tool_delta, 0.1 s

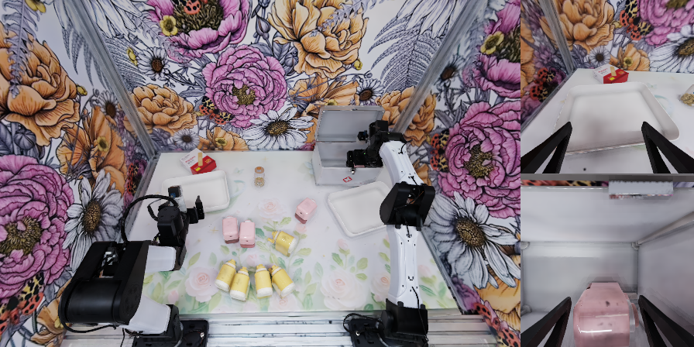R 426 717 661, -1 91 41, 100 1 1, 88. L -269 682 448, -12 28 95, 99 1 12, 93. Camera 798, 0 76 65, 100 0 0

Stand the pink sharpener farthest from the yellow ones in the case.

R513499462500508500499 L500500500500500500500
